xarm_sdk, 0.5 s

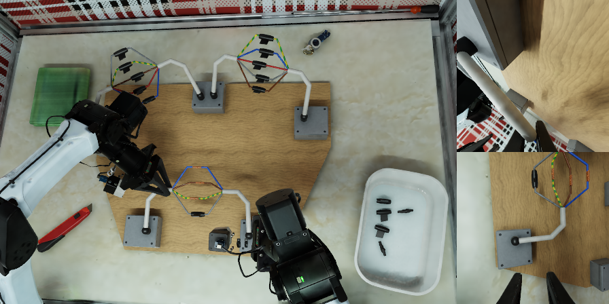R 185 -186 160, 29 39 -87, 96 -9 28, 25. L 283 25 85, -48 -51 -71, 85 -5 -53, 10. Camera 123 -238 942, 26 14 -95, 0 -99 -14
right.set_servo_cartesian([184.7, -185.6, 159.5, 162.3, -23.5, 91.6])
right.set_gripper_position(242)
left.set_servo_cartesian([282.8, 25.2, 85.0, -143.4, 27.2, 105.2])
left.set_gripper_position(98)

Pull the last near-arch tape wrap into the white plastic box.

right.set_servo_cartesian([196.4, -109.7, 145.6, 162.1, -25.3, 92.2])
right.set_gripper_position(250)
left.set_gripper_position(0)
